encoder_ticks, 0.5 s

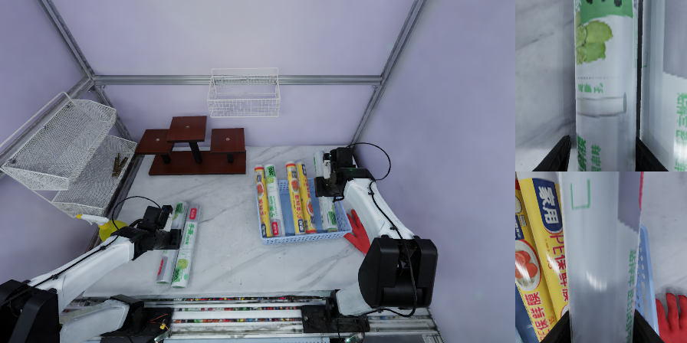R joints -3 89 72 -44 1 -2, 385 -318 151, 47 -3 -88, -1 -100 3, 47. L joints -14 72 32 -29 -5 -14, 250 252 29, 36 -1 -93, -1 -100 1, 57. Camera -50 -61 793, 63 -1 -78, -2 -100 0
2017,3059,2868,1550,2054,2020,47,1884,2872,2416,1722,1993,1892,57

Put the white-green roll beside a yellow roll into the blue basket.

2011,3081,2729,1772,2001,1978,4,1881,2872,2414,1719,1985,1895,57
